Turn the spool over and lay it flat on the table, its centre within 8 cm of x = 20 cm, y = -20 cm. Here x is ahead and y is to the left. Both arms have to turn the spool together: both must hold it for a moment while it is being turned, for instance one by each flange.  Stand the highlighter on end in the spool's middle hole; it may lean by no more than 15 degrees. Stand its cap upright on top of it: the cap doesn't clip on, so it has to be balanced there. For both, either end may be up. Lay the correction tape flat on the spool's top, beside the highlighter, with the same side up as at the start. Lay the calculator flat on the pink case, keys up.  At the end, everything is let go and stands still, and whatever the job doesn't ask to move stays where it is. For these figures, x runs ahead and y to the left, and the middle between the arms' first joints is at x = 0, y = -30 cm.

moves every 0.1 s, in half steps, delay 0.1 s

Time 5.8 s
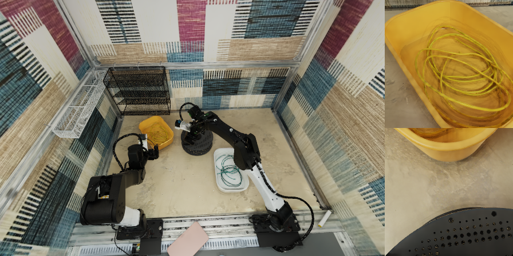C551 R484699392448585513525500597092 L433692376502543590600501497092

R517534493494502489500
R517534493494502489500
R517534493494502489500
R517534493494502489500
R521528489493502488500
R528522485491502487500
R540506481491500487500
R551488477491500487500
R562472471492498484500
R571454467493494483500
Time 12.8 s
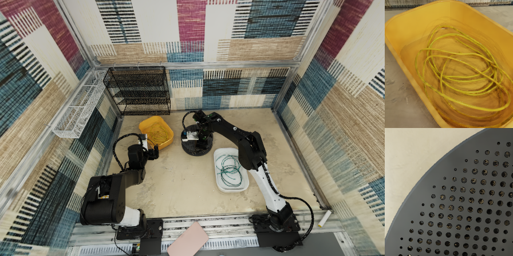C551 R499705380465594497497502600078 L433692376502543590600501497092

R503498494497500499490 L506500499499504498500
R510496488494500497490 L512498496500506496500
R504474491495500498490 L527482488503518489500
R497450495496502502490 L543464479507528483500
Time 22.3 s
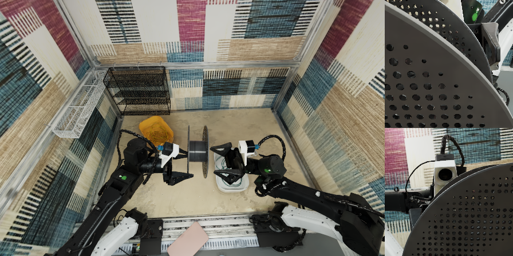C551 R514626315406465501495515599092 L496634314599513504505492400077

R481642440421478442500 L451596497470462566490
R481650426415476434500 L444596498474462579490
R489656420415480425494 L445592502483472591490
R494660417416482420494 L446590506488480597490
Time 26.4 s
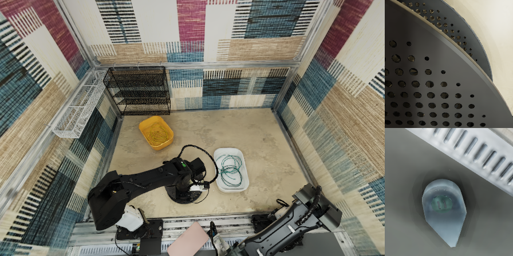C551 R527699246501600500582500557077 L485701311498600500505500400076

R463544499522498529500 L506516503
R470562495527494529500 L504522503
R484566495525494521500 L500524500
R489560497517494516500 L499522498498500501490
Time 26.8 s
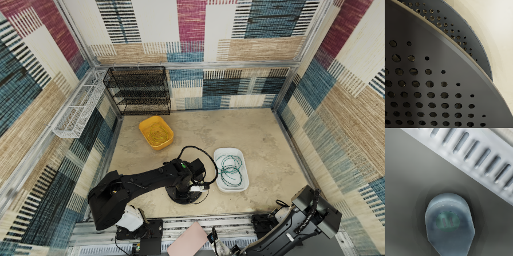C551 R527706246493599509580500560077 L485703311499600500504500400076

R482544500509498513500 L503512501
R479536502507502512500 L503510501
R481526503506502511500 L502508499496500502518
R487522505506502506500 L498508496496500502518
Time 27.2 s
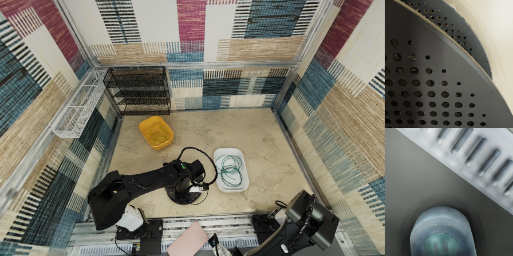C551 R528714245491599513578499562077 L484704311498600501504501400076

R489512506506502506500 L494500492494500506516
R489508506506502506500 L487492489492500506500
R489504506506502506500 L486470487490500507500
R489502506506502506500 L487450489492500506500
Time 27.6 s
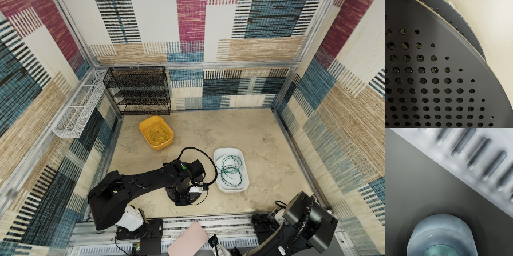C551 R527716246490599514578499562077 L483704311497600500504500400092

R489502506505502504500 L497432504496498502500
R491502505505502504500 L500430513498498496500
R490502503 L480452535499488498500
R492500502 L459474554497478499500
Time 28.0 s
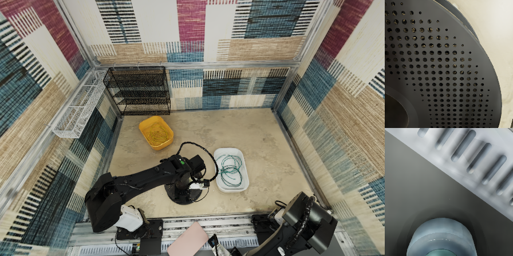C551 R527716246490598515579499562077 L484694313499600501505501400092

R494498501502500504460 L423494573496462500500
R496498500499500503460 L404500583494454501500
R497498499498500501475 L382500584496448500500
R499498498498500501489 L372500578495446498500
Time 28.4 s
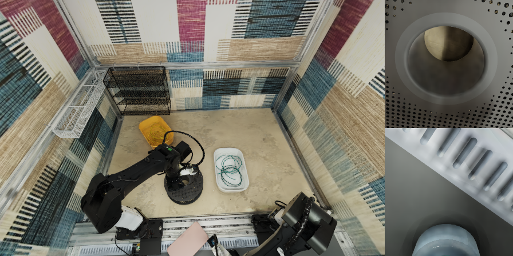C551 R526716246488598516579499561044 L471693326498600501528502404092

R502498499500500500490 L361500563495446498500
R502498499500500500490 L355500551496446497500
L351500532495446496500
L349500519495446496500
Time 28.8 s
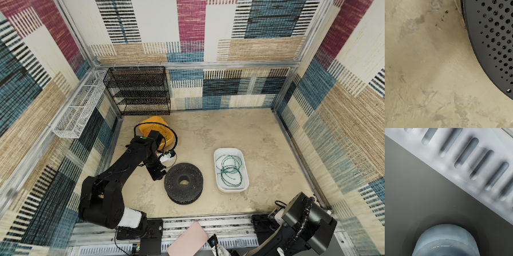C551 R526716246488598516579499561044 L446693336497600501560502420092

L348502504497446495500
L350504494500446496500
L350516478502446495500
L352524470504446495500
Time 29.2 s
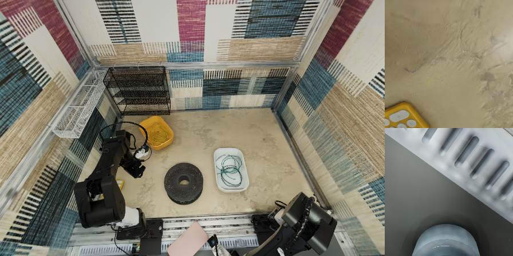C551 R526716246488598516579499561044 L418692335496600500584503446092

L367540455504448495500
L381554443503452494500
L415558439500460491500
L439556444499466489500
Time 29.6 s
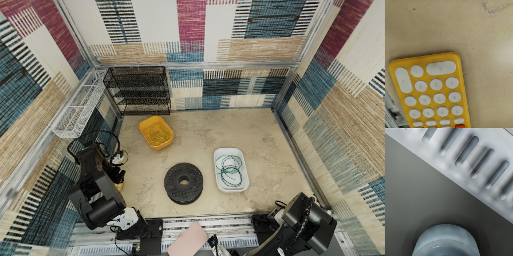C551 R526716246488598516579499561044 L395697325495600499597504477092

L468542465500480491500
L485532481502488490500
L497522495502496490500
L502518499502498490500
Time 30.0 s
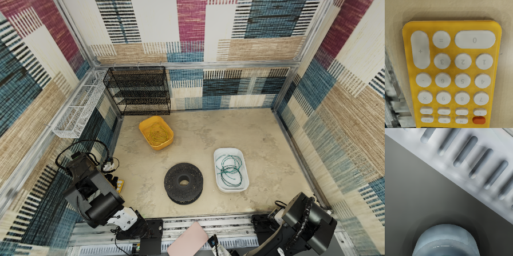C551 R526716246488598516579499561044 L388701319496600498599504489092

L507518501502498490500
L507516501502498490500
L507516501502498490500
L507516501502498490500
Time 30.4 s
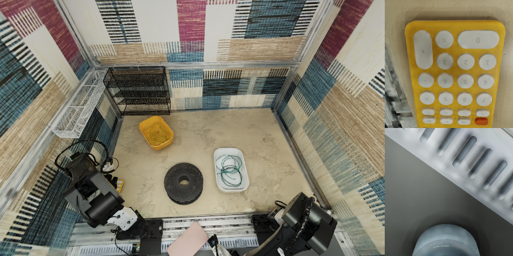C551 R526716246489598517579499561044 L388701319496600498599503489092

L507514501500500491500
L507510501
L503504501
hold
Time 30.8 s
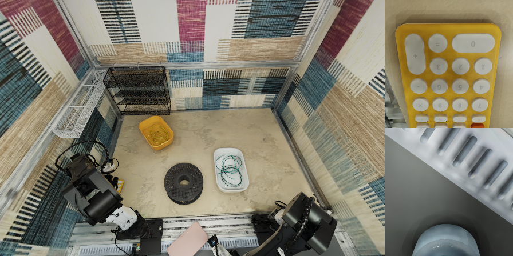C551 R526716246488598516579499561044 L389703319500600498599500489092

hold
hold
R508490507502498495490 L497506506502498504500
R519478515506498490490 L491510514503496505500
R515452519505492488490 L494524519503498505500
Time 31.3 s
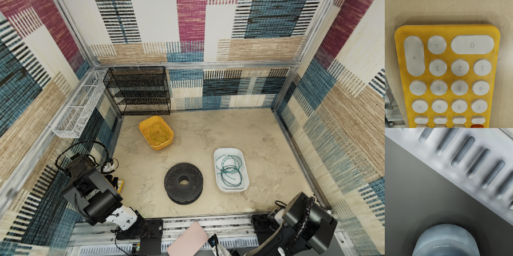C551 R527716247489598517579498561044 L389704319500600499599500489092

R503428519503486489490 L496534522
R474410532498478492490 L500540518
R456404549495474491490 L500538516
R436412580495474491490 L498534513502498504500
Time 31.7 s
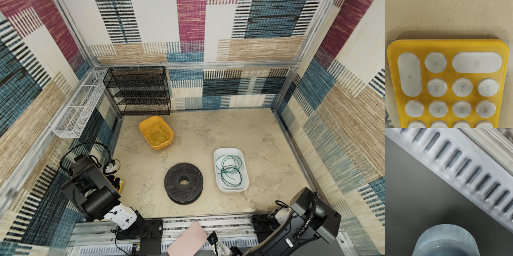C551 R525705250490598517575496566044 L389709320500600499599499489092

R426420594493472490490 L497532511
R416434606494472492490 L498528505
R409444610492472493490 L502524504500498500500
R403462611493472495490 L502516504
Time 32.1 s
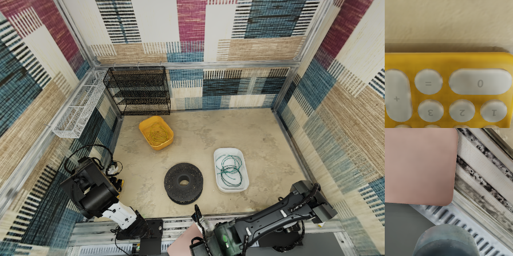C551 R511691267488598515572498569044 L389714320501600499599499489092

R398482614493472495490 L500510504
R397500617494472494490 L500504504
R393508618495472498490 L500500504
R391518615496474502490
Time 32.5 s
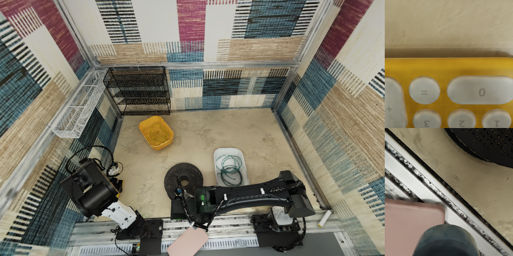C551 R496686289489598514568498573044 L389716320501600499599499489092

R392524612496478505490
R402536596497482506490
R410544582498486508490
R435550553497488506490
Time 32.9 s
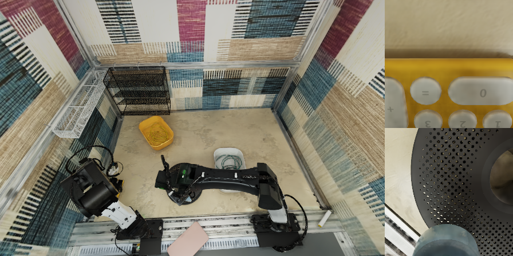C551 R481688308487598514564497576044 L389716320501600499599499490092

R446550535498490508490
R463546515495492507490
R470542507495494507490
R479540502494496506490
